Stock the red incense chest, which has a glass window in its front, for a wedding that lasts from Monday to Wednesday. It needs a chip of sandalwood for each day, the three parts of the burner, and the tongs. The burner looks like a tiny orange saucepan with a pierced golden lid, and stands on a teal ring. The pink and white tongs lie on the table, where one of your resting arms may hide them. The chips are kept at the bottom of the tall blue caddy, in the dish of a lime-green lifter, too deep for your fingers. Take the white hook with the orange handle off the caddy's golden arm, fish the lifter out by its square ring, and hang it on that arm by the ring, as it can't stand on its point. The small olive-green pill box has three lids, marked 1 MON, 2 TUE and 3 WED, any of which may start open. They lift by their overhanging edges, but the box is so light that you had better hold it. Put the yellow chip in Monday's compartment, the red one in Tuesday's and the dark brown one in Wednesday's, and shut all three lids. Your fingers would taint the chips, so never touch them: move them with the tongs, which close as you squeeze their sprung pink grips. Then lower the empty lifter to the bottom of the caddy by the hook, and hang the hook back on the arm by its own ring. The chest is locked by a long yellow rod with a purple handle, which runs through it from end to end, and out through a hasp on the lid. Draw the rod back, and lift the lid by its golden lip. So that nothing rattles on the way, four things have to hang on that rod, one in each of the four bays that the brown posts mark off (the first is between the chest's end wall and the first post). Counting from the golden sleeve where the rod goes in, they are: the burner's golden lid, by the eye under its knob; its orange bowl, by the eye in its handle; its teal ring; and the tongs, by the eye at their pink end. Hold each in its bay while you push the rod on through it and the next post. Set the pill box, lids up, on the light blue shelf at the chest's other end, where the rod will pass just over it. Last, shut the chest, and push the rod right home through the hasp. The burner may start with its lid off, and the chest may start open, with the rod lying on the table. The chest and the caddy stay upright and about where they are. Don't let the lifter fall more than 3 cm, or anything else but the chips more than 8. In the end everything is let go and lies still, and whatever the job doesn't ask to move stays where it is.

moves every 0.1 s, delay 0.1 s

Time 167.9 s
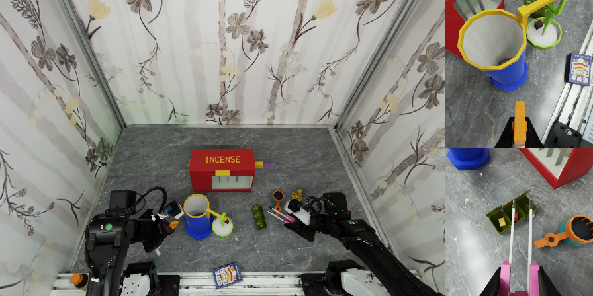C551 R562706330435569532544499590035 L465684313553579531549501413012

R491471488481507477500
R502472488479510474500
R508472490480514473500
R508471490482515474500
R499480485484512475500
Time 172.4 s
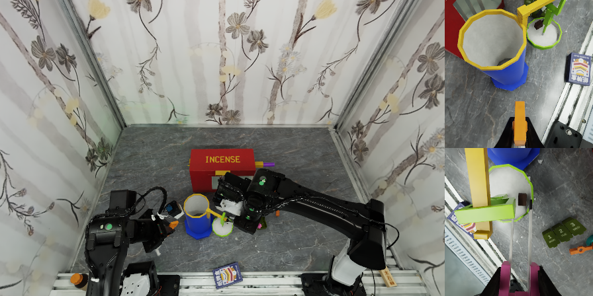C551 R522684317493600502543501590035 L465684313553579531549501413012

R496502501
R496502501
R496502501
R496502500
R496501501
R496500501
R497499501
R498499500
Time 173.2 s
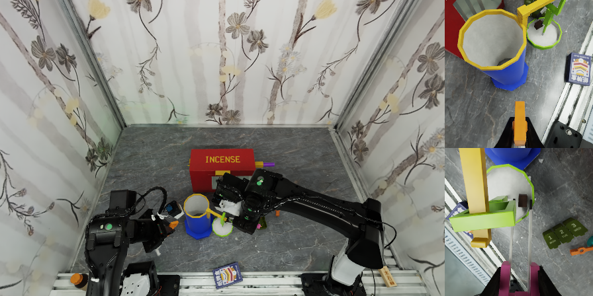C551 R521685318494600502543501590035 L465684313553579531549501413012

hold
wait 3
R499501501499500499500
R497502501
R497504501499500498500
R499507500499500497500
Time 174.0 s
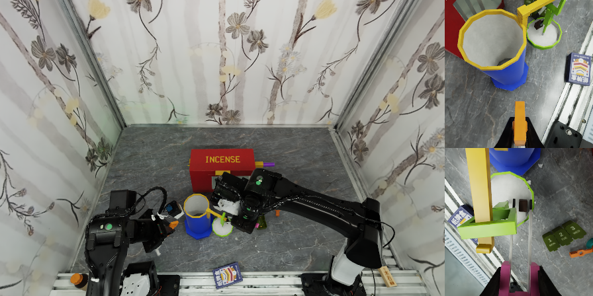C551 R520685318493600502543501591035 L465684313553579531549501413012

R501506499499500497500
R502504499
R502502500
R502502500
R502502500
R502502499
R502502499
R502501499
R502501499
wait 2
R502501500
R503501499
R503502499
R503502499
R503502499
R504502499499500499491
R504502499499500499491
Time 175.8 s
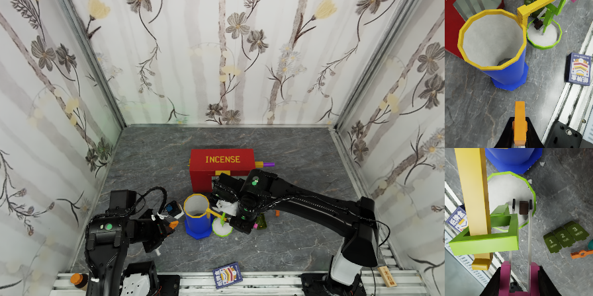C551 R520686318495600501542501591033 L465684313553579531549501413012

R504502499499500499494
R503502499
R503501500
hold
hold
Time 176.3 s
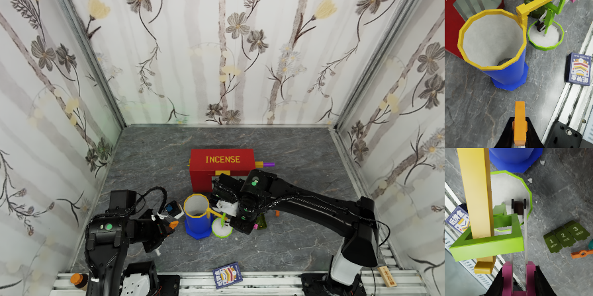C551 R520687318495600501542501591029 L465684313553579531549501413012

R502500499
R502500499
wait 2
R501499499
R502497500
R502496500500500501500
R503494501
R503491500501501502500
R503488501502501503500
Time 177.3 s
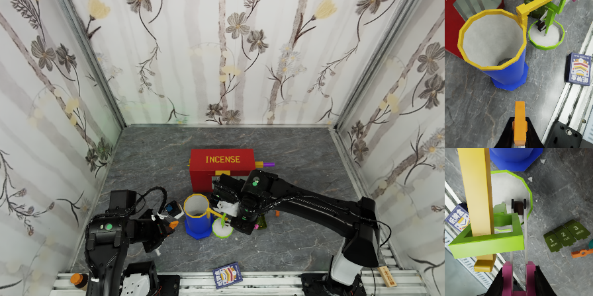C551 R520687318496600501542501591029 L465684313553579531549501413012

R502486501503501505500
R501484502503501506500
R499486503503501505500
R497490504502501505500
R496493504502501504500
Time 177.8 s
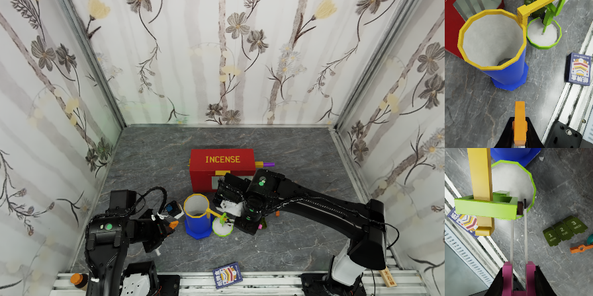C551 R523684317495600501542501591029 L465684313553579531549501413012

R495493504502501504500
R495493504502501504500
R495493504502501504500
R495493504502501504500
R495494503502500504500
R495495503502500503500
R496497502
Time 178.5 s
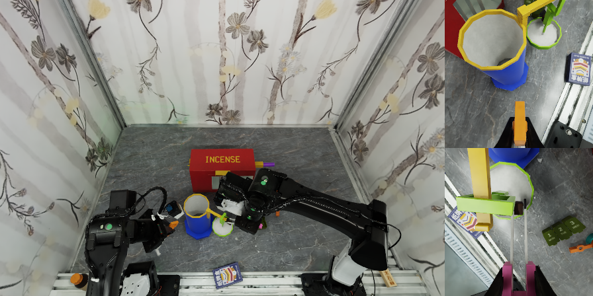C551 R523683317493600502543501590029 L465684313553579531549501413012

R497498502
R498498501
R498498501
R499498501
R499499500
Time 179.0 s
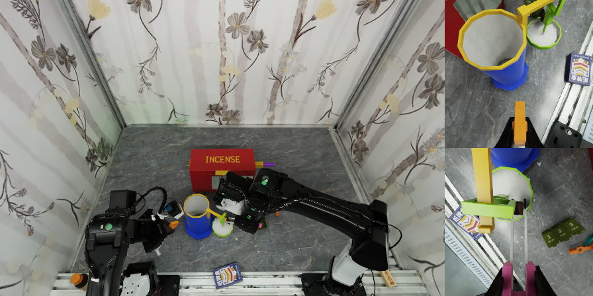C551 R522683317491600503543501590029 L465684313553579531549501413012

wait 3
R500497505501500502500
R501494511502499505500
R509497517505501510500
R516500521507503513500
R527510518507505514500
